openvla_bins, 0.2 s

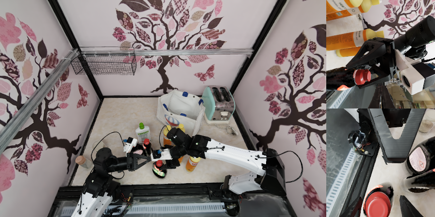R -16 271 654, -71 59 39, -28 -73 62, 57. L -71 238 608, 98 -8 19, 12 -51 -85, 0. Camera 856, 0 -64 -76

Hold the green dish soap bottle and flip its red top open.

128 128 128 127 128 128 49 128 128 128 128 128 128 0
